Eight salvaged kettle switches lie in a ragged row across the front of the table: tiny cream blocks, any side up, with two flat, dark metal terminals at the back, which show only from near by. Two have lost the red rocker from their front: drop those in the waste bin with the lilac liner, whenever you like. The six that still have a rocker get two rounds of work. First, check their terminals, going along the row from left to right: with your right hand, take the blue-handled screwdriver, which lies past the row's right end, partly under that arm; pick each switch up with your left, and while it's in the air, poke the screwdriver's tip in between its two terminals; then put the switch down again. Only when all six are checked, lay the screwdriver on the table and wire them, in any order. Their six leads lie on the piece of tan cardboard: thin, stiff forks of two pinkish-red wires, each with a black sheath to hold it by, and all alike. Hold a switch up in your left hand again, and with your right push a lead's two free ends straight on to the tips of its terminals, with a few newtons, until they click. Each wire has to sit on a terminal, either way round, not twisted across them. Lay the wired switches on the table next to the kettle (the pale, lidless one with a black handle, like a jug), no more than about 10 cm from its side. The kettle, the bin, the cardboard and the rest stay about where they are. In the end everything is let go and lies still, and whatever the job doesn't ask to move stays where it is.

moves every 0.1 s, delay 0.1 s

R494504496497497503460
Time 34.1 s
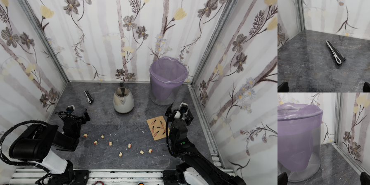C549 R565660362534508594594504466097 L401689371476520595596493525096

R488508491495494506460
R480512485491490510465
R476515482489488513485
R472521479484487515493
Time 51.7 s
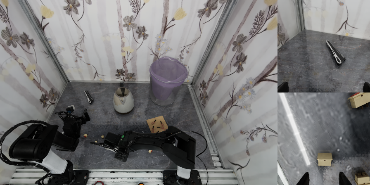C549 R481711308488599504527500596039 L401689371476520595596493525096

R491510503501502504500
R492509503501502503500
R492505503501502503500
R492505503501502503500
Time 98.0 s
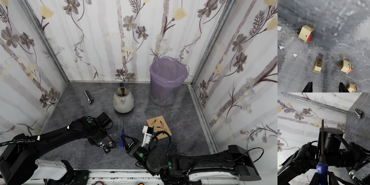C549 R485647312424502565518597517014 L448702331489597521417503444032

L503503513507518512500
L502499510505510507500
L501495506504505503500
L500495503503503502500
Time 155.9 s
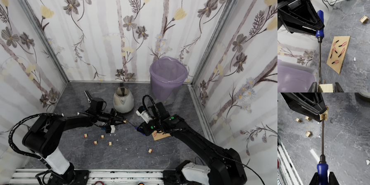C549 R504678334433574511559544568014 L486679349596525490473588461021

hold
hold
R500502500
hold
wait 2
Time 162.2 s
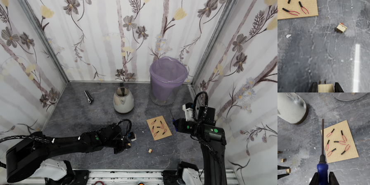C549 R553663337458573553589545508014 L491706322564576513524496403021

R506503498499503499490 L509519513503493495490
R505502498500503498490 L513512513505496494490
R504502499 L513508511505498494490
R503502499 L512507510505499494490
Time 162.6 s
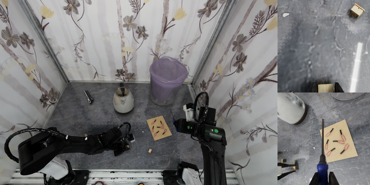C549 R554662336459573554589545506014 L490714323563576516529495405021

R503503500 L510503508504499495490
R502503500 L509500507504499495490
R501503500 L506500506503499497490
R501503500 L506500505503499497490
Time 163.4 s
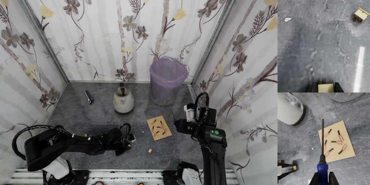C549 R554662336461574555590543505014 L492714325566573518530497405021

L502500502
hold
hold
L500500500500500500519
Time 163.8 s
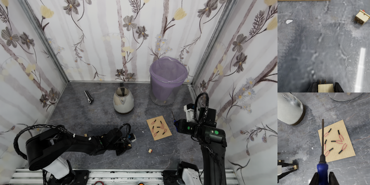C549 R554663336461574555590544505014 L492714325566572519530497405021

L500500500500500500520
L500500500500500500517
hold
hold
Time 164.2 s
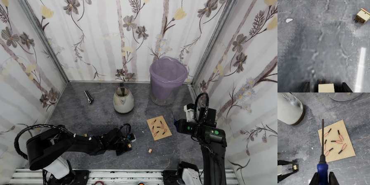C549 R554663336461574555590544505014 L492715325566573519530497405039

hold
L498486500
L494474500
L501464497501505505500
L510459495502510509500
L520469493502517516500
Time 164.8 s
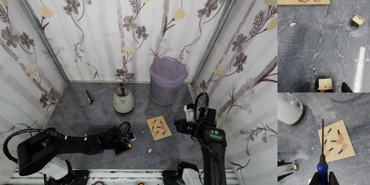C549 R554663336461574555590544505014 L494706326565573518528499404039

L520483489502522522500
L517497487501524527500
L514506487500525529500
L512508487500525528500
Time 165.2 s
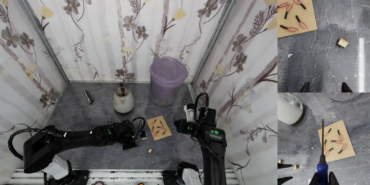C549 R554663336461574555590544505014 L507698324555583508506506400039

L511506488500526527500
L510505488499525525500
L509506488499525524500
L506507488498524523500
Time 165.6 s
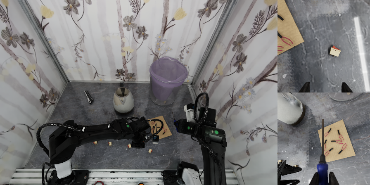C549 R554663336461574555590544505014 L518698323538592498480506402039

L505508488497523522500
L500514489497518519500
L497519490497514516500
L489517491497509513500
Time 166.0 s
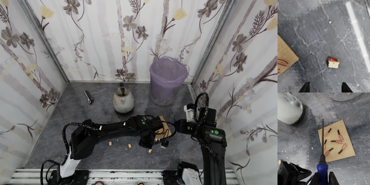C549 R554663336461574555590544505014 L524701321524597491462501408039

L488510494497506509500
L489502496498503506500
L492498498499502504500
L493498498499501503500
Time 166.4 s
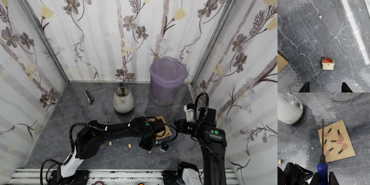C549 R554663336461574555590544505014 L523704320518598489459498409039

L493498498499501503500
L494499498
L496499499
L498499500
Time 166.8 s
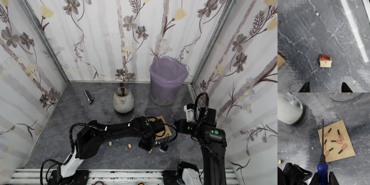C549 R554663336461574555590544505014 L522704319516598489458496409039

hold
hold
hold
hold
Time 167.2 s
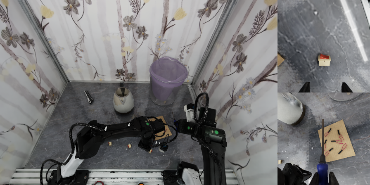C549 R554663336461574555590544505014 L521704319515598488458496410039

L505509499
L508516497
L509518498
L509520497
L508519497500500499500
L507518498
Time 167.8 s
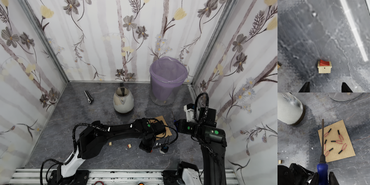C549 R554663336461574555590544505014 L524709319515598488457496410039

L505518498
L503519497
L501516497
L500517496
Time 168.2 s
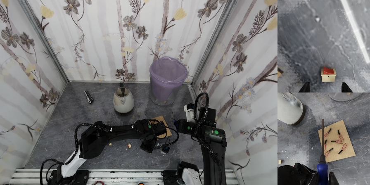C549 R554663336461574555590544505014 L525711319516598489456497410039

L499518496
L498520495
L497519495
L496516495
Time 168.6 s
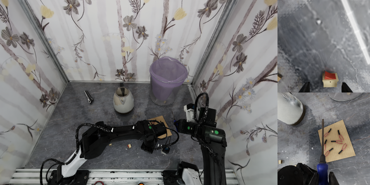C549 R554663336461574555590544505014 L526713319517598489456497410039

L497513496
L496512496
L496512496
L496511496
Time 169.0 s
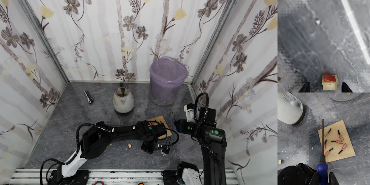C549 R554663336461574555590544505014 L526714318517598489456497410039

L497509497499500501461
L499506499500500501461
L500503500500500500481
L499503500500500500480
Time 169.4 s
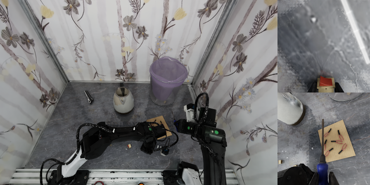C549 R554663336461574555590544505014 L525715318516598488457496410021

L499503500500500500480
L499503500
L499503500
L499503500
L499503500
L499503500
L499503500
L499503500
L499503500
R512495497499508500490 L499501500499486503490
R524491495497517499490 L499500500498472506490
R542483490496530498490 L499500500497455509490
R554475486494539497490 L498499500497443512490
R563472482493545496490 L496499501497436513490
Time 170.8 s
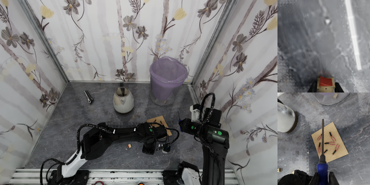C549 R568658336479575562587543477014 L526715317514599492496493400021

R565473479492547497490 L494499502498431513490
R556479479492541498490 L492499502499429512490
R548486481492536499490 L491499503500428512490
R529494486493523500490 L490499503502427510490
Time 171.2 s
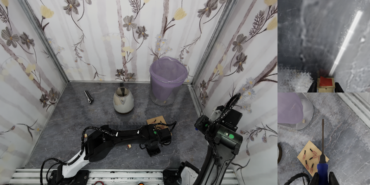C549 R585651332506578562572540443014 L526715317509600498559493419021

R515497489495514499490 L489499503503427509490
R506498492497507499490 L488500503505427508490
R504496493498505498490 L489499503507427507490
R503496494498504498490 L489500504508427506490
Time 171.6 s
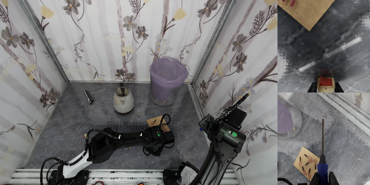C549 R587651331509579560567539438014 L526715316504600507597498475021

R503496494498503498490 L488501504510427505490
R502496495499502498490 L487502505510433503490
R501497497 L485503505511438503490
R501499498 L485503505508457504490
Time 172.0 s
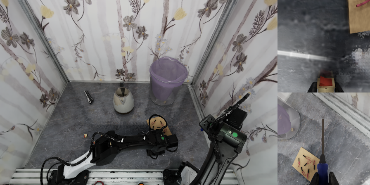C549 R587650330512580559567538436014 L526715315499599514595497530021

L485503504505473505490
L486503503502486506490
L486503502501493506490
L487503502501496507490
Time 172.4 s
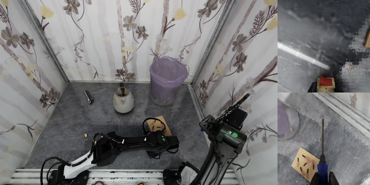C549 R587650330512580559566537435014 L526715316497598517587494550021

L487503502501498507490
L487503501500499507490
L488503501500500506490
L491502500499500504490
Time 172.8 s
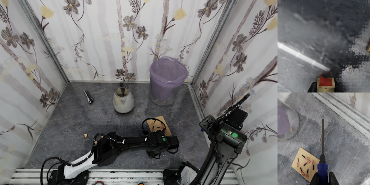C549 R588650330512580559566537435014 L524715316493598518586497552021

L495502499
L496502498
L497502498499501502523
L497502498499501502524
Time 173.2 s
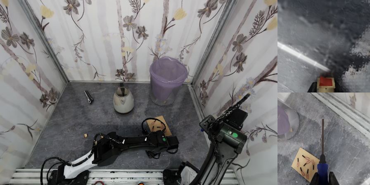C549 R588650330512580559566537435014 L522716316490598518586499552033

L498502499499501501520
L500500500500500500500
L500500500
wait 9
L501487501
L503474502
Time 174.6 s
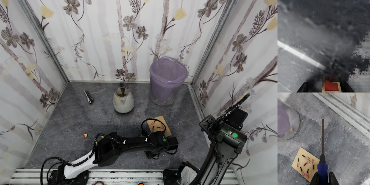C549 R587650330512580559567537435014 L521716316488598517586502552043

L504468503494515500500
L507464504487529499500
L506467504481544497500
L506473504477553496500
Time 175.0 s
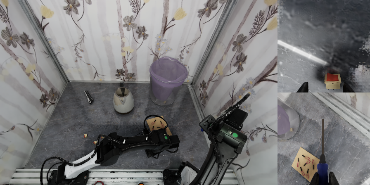C549 R587650330512580559567537435014 L522710316486598511594509533043

L503479502475560493500
L507479499474564488500
L508478498475566483500
L511476499476566478500
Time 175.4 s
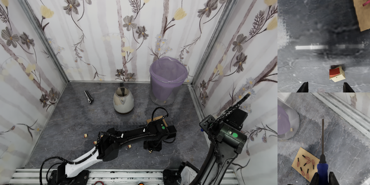C549 R587650330512580559567537435014 L519708319489599488595507469043

L512476500478566473500
L513475501480565469500
L512476502482564465500
L512475503484563461500
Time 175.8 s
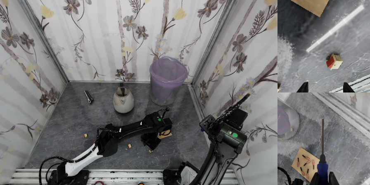C549 R587650330512580559567537435014 L519707320495595469560478423043

L512475503486562457500
L514472504488560452500
L516469506492559446500
L519464507495557441500
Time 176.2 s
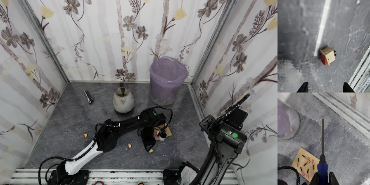C549 R587650330512580559567537436014 L517710320499588452511453413043

L520460509499555436500
L523459511501553433500
L522462511504551431500
L522465511507549429500
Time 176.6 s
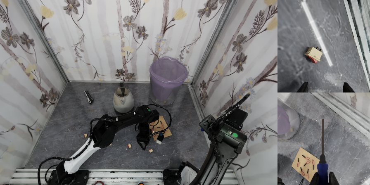C549 R587650330512580559567537436014 L518709321512580441449454428043

L520478509507537441500
L521487510508525452500
L523483509508514464500
L523476508507508473500
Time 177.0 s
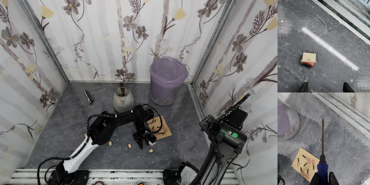C549 R587650330512580559567537436014 L517714321521573435418477448043

L523469509506504477500
L522467509505502480500
L520467508504501482500
L519467508504500483500
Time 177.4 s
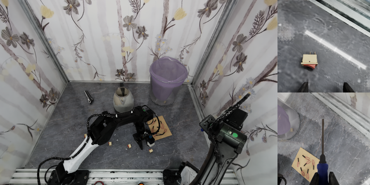C549 R587650330512580559567537436014 L518714321523573435415483450043

L517468508503500485500
L513473506503499488500
L508483504502499493500
L504494502
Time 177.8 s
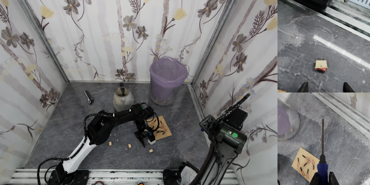C549 R587650330512580559567537436014 L523705323533571438414497450043

hold
L498505499
L498505499
L498505499
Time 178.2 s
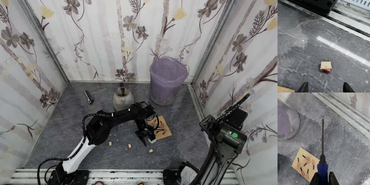C549 R587650330512580559567537436014 L523704323535571438414498450043

L497505499
L498505499
L498504499
L498503499
L498503499
L498503499
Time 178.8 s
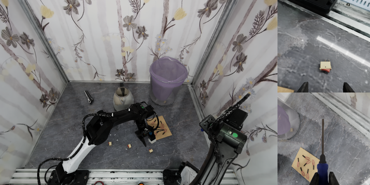C549 R587650330512580559567537436014 L523705323534571438414497449043

L499503500
L499502500
L499502500
L499502500
L499502500
L504509493
L507514488
L509515487
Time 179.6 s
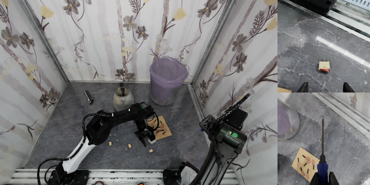C549 R587650330512580559567537436014 L522707322533570437414495448043

L511513488
L512511490
L511511492
L510509494
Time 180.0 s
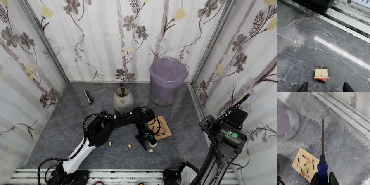C549 R587650330512580559567537436014 L524711319533571437414495449043

L509509494
L507507495
L507508495
L507508494
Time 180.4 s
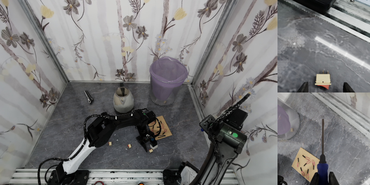C549 R587650330512580559567537436014 L526713318534571438415496448043

L507509493
L506508494
L505506496
L504505498
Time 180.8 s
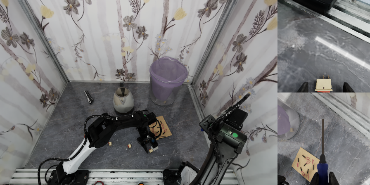C549 R587650330512580559567537436014 L526713317534571438414496448043

L503505498
L503505498
L503505498
L502505497500501501460
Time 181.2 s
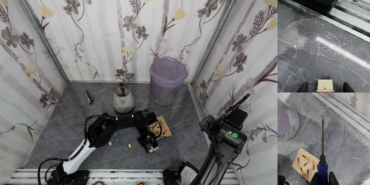C549 R587650330512580559567537436014 L527714317535571438414497448043

L501504498500501501460
L501503499500501501479
L501503500500501501481
L501502500500501501481
